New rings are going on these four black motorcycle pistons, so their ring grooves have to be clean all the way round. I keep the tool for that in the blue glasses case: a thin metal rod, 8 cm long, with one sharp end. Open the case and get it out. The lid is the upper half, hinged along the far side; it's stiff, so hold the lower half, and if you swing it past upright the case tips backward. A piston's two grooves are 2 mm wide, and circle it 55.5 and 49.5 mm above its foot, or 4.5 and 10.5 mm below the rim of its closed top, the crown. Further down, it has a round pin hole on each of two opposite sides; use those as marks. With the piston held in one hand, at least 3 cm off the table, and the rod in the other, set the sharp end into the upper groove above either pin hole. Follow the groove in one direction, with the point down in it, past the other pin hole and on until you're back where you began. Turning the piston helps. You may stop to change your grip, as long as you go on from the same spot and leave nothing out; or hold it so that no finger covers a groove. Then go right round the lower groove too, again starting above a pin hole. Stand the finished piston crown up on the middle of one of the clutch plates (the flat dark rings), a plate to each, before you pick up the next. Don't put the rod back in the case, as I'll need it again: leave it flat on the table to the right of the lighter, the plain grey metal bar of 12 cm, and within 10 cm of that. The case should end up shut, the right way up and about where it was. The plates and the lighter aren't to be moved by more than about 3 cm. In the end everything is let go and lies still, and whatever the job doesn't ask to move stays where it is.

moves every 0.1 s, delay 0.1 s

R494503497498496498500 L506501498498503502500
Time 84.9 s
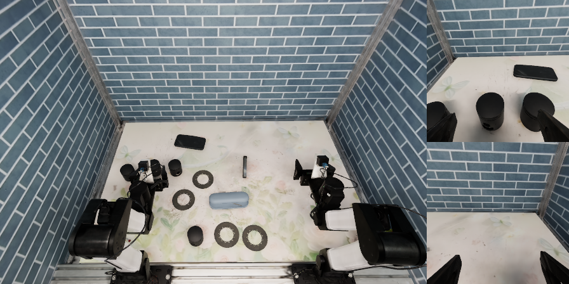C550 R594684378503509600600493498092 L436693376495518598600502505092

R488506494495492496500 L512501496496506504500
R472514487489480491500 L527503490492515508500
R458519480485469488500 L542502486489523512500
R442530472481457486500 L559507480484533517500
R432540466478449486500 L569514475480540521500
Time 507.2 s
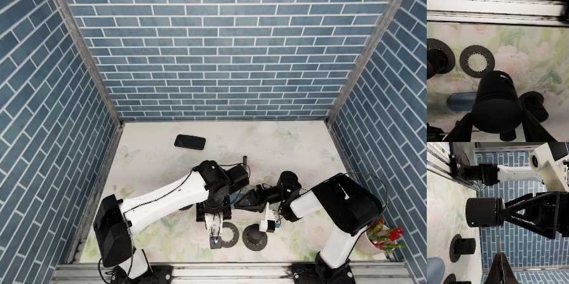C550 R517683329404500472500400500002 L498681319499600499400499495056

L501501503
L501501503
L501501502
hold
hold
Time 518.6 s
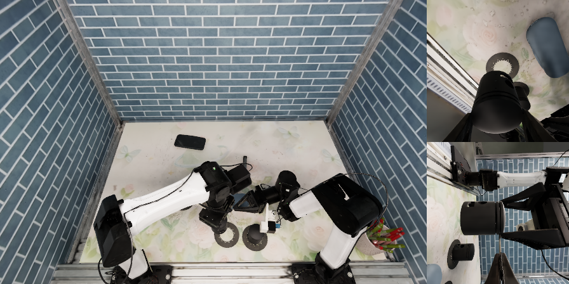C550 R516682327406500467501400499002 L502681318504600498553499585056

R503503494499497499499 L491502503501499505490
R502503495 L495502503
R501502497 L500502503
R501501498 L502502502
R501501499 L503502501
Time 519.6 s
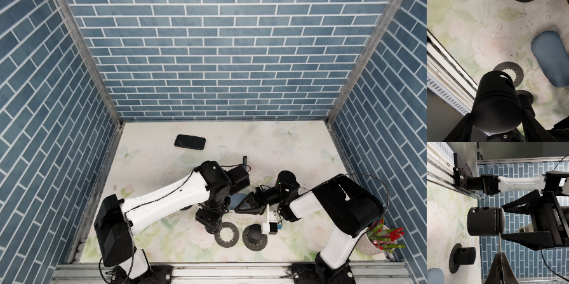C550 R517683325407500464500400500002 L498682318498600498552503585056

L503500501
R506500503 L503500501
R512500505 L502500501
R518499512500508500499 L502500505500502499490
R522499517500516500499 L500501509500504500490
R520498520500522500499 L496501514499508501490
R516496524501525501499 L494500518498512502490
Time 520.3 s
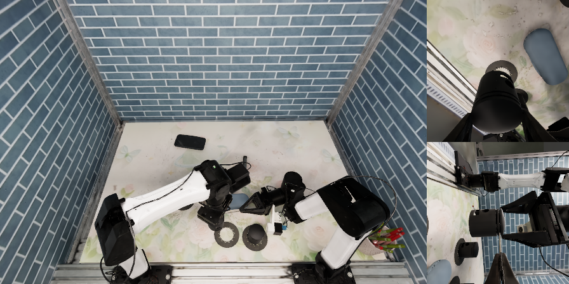C550 R524685326404501472498400503002 L500682322501600501553499585056

R508491528504530501499 L495500524497518502490
R504489530505535502499 L495500528497523503490
R501488528506538502499 L495500529497527503490
R500489528505540502499 L494500527497529503490
R498488527505540502499 L493500524497531503490
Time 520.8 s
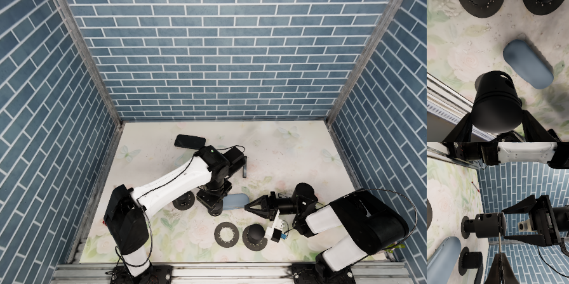C550 R525685328400503505497400504002 L500683337501600502570498572056

R498486530505542502499 L493500523496532503490
R497487531504543502499 L493500521496533503490
R498489532503544502499 L493500520496534503490
R499490534502545502499 L493501516496535504490
R500490535502546503499 L494500515495536504490
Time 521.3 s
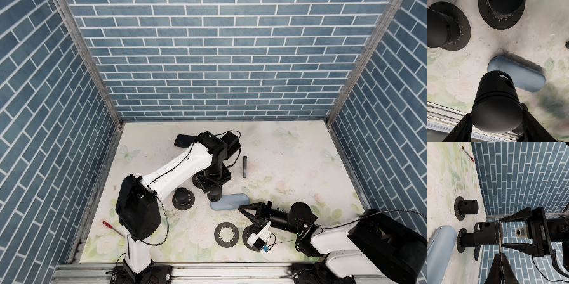C550 R520684328407504536496400501002 L499683349502600503588497547056

R500488535503546503499 L494500513495536504490
R499485535504546505499 L494501513495536503490
R497479535505546507499 L493501511495536503490
R497476533505545509499 L494501510495537503490
R497473530506544511499 L495500508495538503490
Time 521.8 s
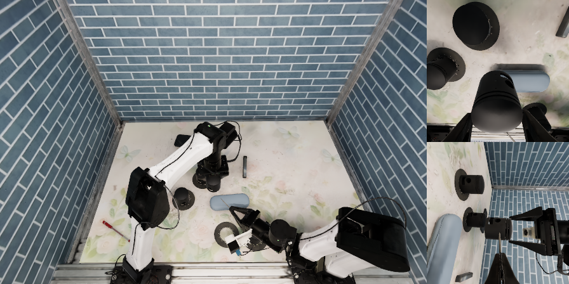C550 R512688331431511571487401503002 L499684360501600503600499505056

R496473527506543512499 L495501507495538503490
R495476524505542511499 L495501505495538503490
R494479521504540511499 L495501505495538503490
R494483522503539510499 L495501503495538503490
R493491521502538507499 L496500502495539502490
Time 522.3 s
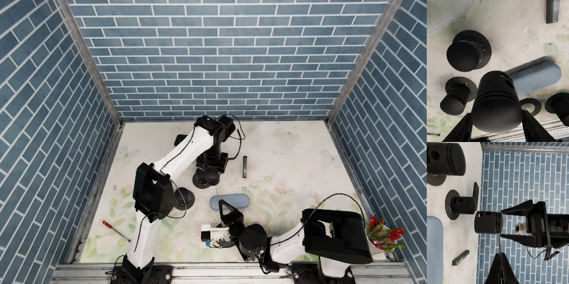C550 R503684337463503593493400500002 L498684366501600503593500463056

R495497522502534506499 L496500499495536502490
R497500521501530505499 L497500498495532502490
R501502519501525504499 L497501496495526502490
R503501519501521505499 L498501494495521502490
R505501517501515505499 L498501493495515501490
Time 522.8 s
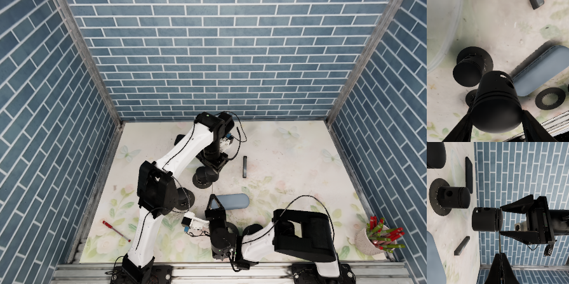C550 R498685342489501599493400501002 L498684369500600503576502435056

R508501517501512505499 L498501492495509501490
R508499513501509505499 L498500492495505501490
R505496510501507506499 L498500492495503501490
R503495508501506506499 L499500492495502501490
R503495507501506507499 L499501492495502500490
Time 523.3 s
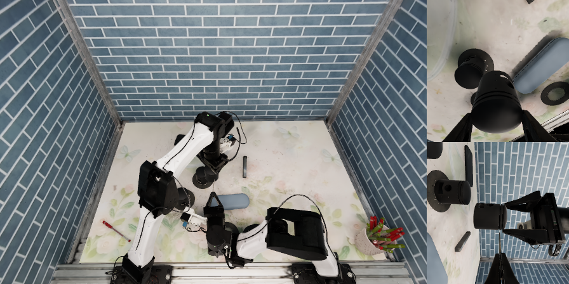C550 R498687344495501600492400501002 L497684369500600502570502428056

R503495507501506507499 L499501492496501500490
R503494507501506507499 L499501494497501500490
R503495506501505506499 L500501495
R503497504501504505499 L501501497
R502498502501502504499 L501501498
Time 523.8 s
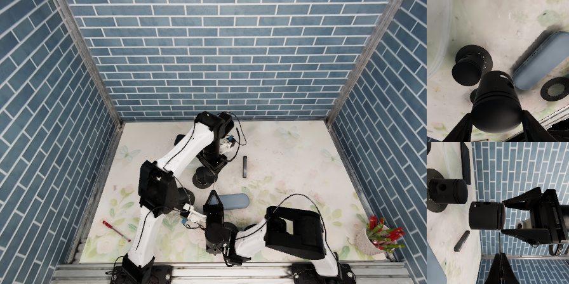C550 R499686346500501600495400501002 L497684368499600500569501427056

R501499500
hold
hold
hold
hold
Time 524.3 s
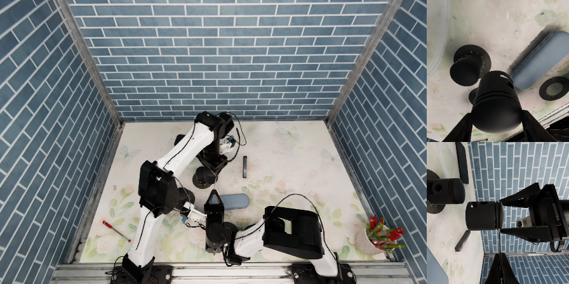C550 R499685346501500600499400500002 L497684367499600499569500427056

hold
hold
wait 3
L500499501500495500490
L500499501500489500490
R499501503 L500499501500490500490
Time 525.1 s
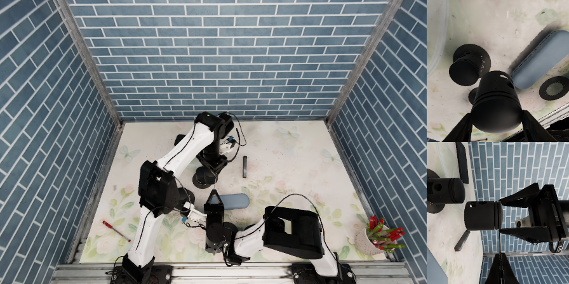C550 R499685346501500600498400500002 L497685367499600499570500429056

R499501506500498499499 L500499501501492500490
R498501507 L500499501500495500490
R497501507 L500499501500497500490
R497502505500497499499
R496502503500497499499
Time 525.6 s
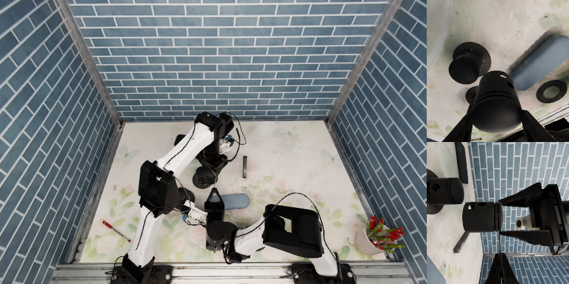C550 R500685348501500600498400500002 L497685367499600499574500433056

R496501503
R497502502
R497501502
R497501501
R496501501
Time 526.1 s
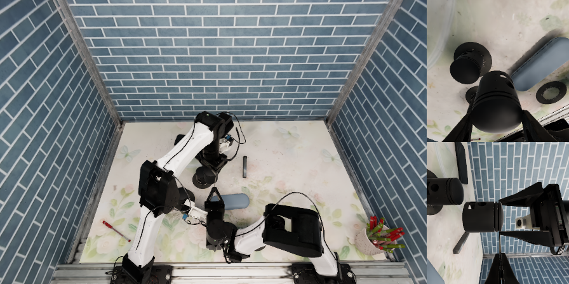C550 R500686349501500600498400500002 L497685368499600499575500434056

R496501500
R497501500
R497501500 L501500498
R497501500 L502500499
R498502500
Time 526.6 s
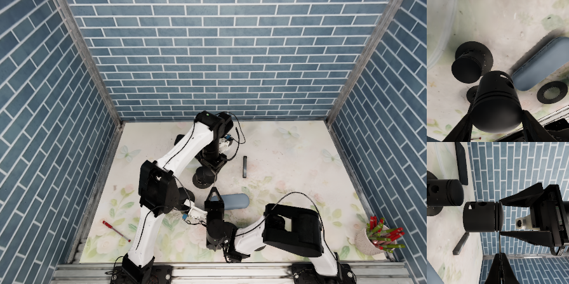C550 R499686349500500600498400500002 L496685368498600499575501434056

hold
L502500499
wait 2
R499502499
R500502498
R500502498
R501501499
R501500499
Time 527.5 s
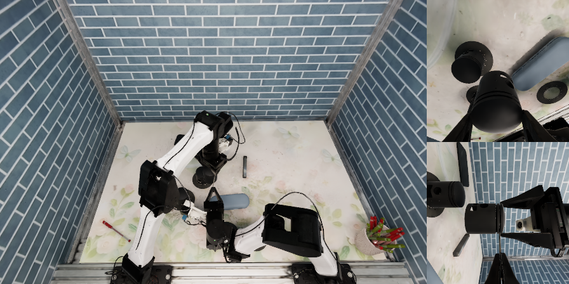C550 R499686349498500600497400500002 L496685368498600499575500434056

R501499500
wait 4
L501500500500493500490
L501500500500485500490
L501500500500472500490
L501500500501461500490
L501500500501454500490
R500499499 L500500500501450500490
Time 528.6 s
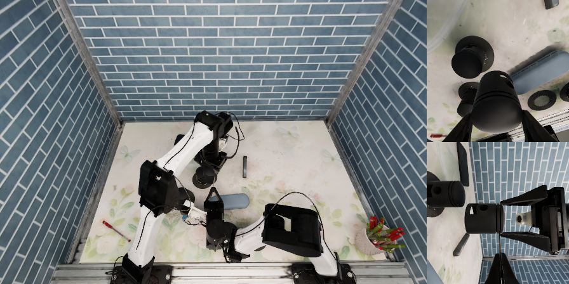C550 R499686349499500600497400500002 L496685368498600498592501461056

L501500500501448500490
L500500500501447500490
L500499500501446500490
L500499500501446500490
L500499500501446500490
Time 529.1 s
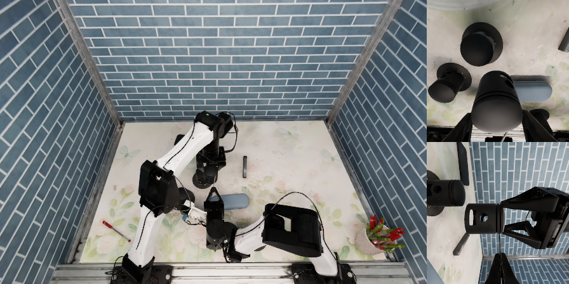C550 R499686349499500600497400500002 L496685368499600498597502522056

R499498499 L500499500501446500490
R499498500 L499499499500446500490
R499498500 L499499499500446500490
R499498500 L499499499500446501490
R498498500500499501499 L499499499500446501490
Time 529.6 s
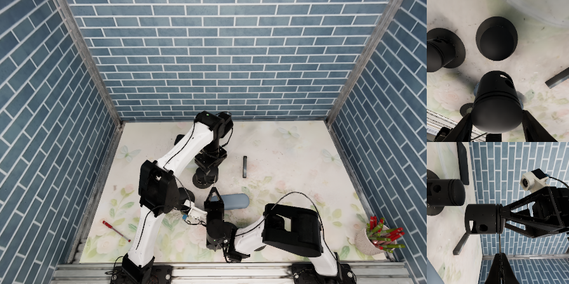C550 R499686349499500600496400500002 L497685368499600498565502576056

R498498500 L498499499500454501490
R499498500 L499499499500461500490
R499498500 L499499498500474500490
L499499498500484500490
L498499498500492501490
